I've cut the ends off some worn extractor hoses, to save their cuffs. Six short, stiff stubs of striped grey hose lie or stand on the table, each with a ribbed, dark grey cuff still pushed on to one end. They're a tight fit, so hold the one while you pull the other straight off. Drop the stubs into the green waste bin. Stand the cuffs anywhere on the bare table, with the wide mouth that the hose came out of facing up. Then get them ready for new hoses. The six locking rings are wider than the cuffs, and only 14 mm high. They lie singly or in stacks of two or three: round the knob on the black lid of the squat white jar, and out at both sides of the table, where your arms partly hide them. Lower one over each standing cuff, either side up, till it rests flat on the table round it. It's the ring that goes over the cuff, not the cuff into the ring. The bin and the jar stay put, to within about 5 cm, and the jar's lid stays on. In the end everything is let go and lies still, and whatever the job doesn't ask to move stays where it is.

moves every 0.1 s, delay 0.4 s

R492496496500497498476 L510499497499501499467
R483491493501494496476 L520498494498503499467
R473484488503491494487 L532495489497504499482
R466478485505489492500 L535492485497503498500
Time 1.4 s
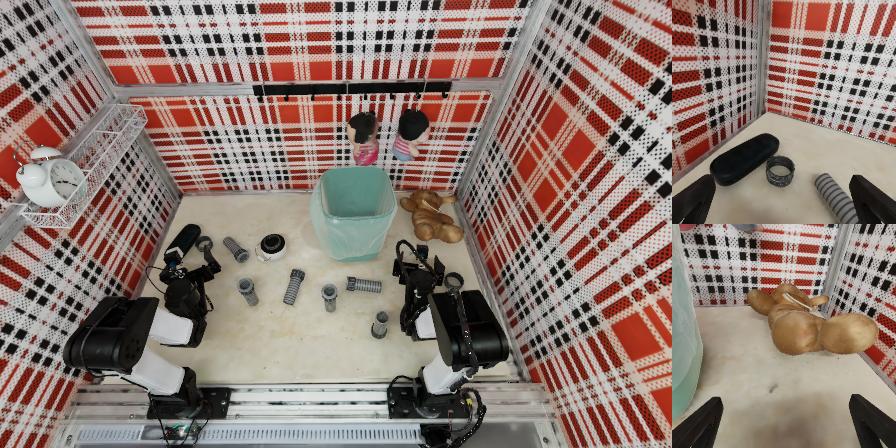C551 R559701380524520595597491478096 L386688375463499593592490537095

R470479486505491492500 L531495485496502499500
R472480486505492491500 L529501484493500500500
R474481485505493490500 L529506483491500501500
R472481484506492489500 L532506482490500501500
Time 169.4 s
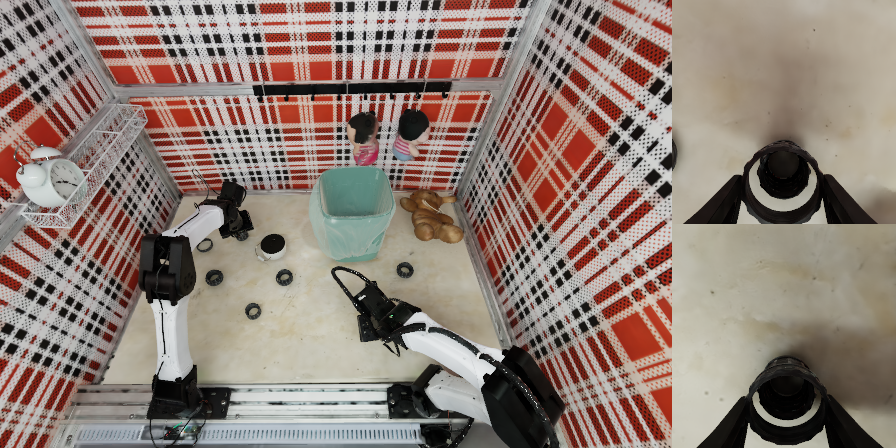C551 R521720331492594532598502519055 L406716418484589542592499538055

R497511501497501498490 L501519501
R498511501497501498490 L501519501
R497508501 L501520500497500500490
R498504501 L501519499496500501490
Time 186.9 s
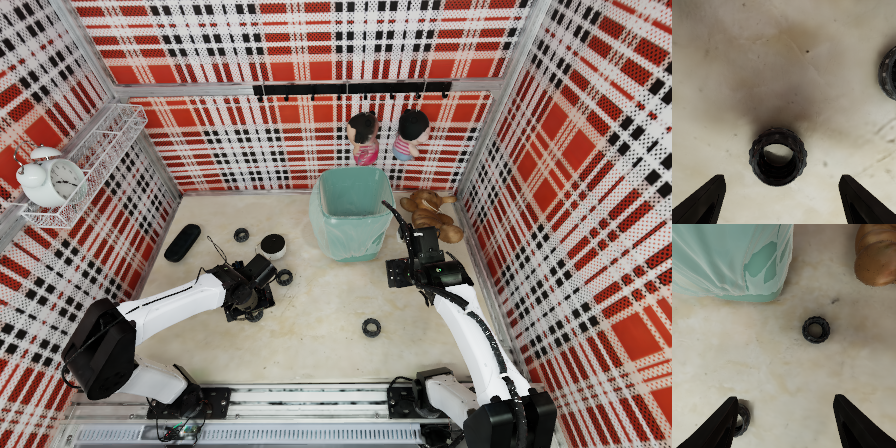C551 R540682357490583555598500518072 L433714344488596525592502538080

L496478495
L497478495
L497479495
L498480496
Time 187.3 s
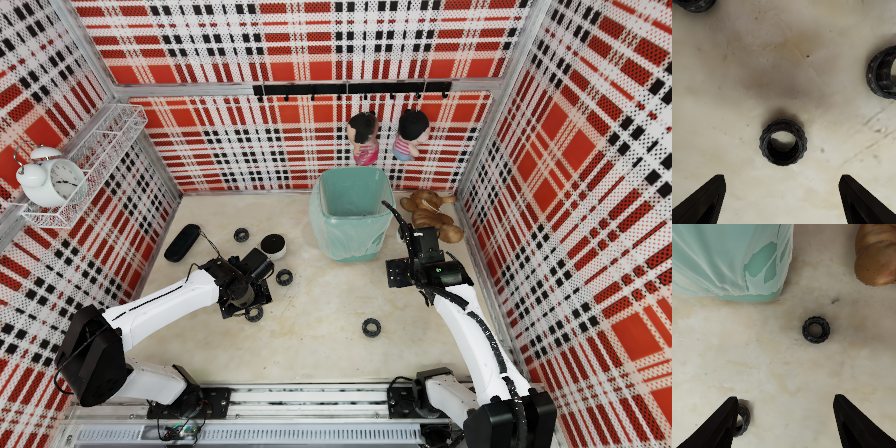C551 R540682357490583555598500518072 L432706343487596524592503539080

L498481496
L498481496
L498484497
L498485497
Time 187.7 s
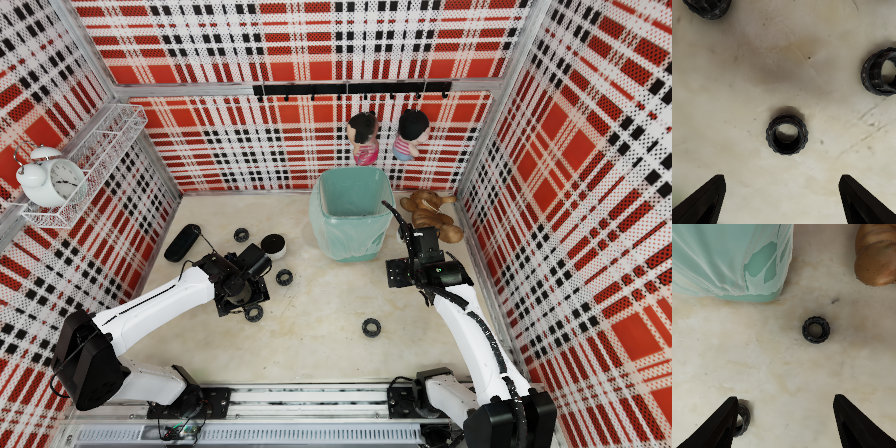C551 R540682357490583555598500518072 L431701342487596524592503539080

L499489498
L499491498
L500493499
L500493500
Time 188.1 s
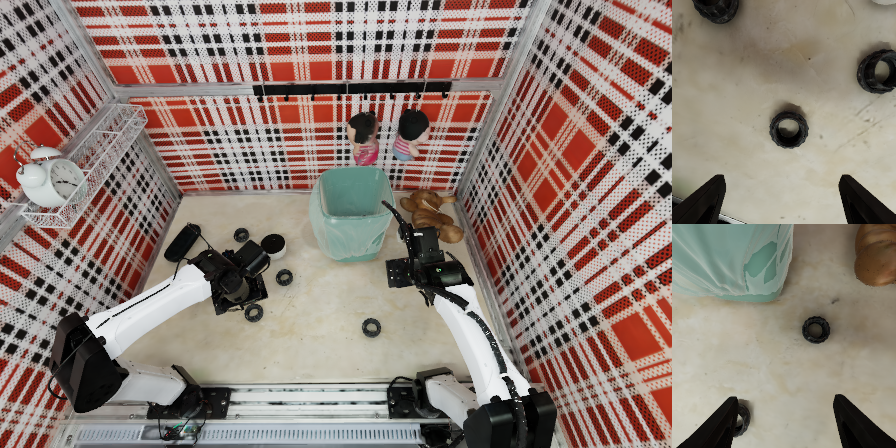C551 R540682357490583555598500518072 L431698342487596523592503539080

L500493500
L500493500
L501494500
L500496501
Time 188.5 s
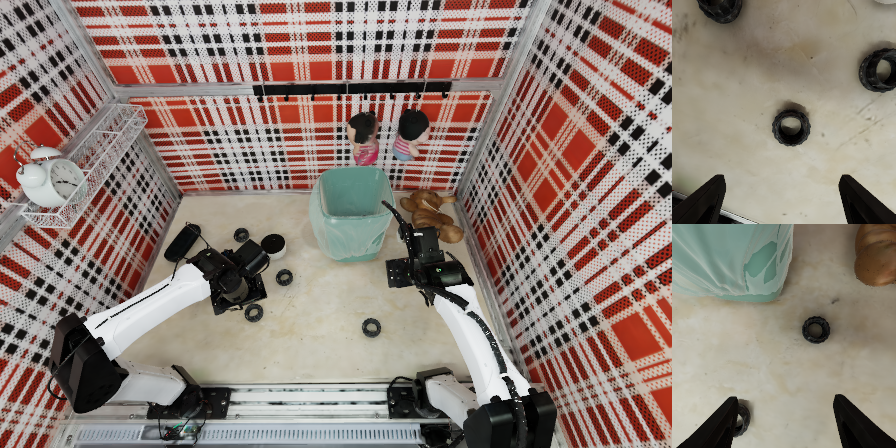C551 R540682357490583555598500518072 L431697341486596523592504539080

hold
hold
hold
hold
hold
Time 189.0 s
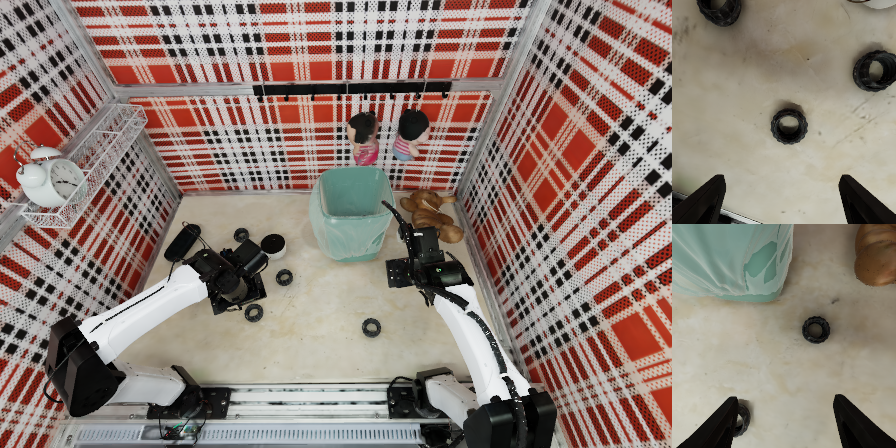C551 R540682357490583555598500518072 L431695341487596525592502538080

hold
hold
hold
hold
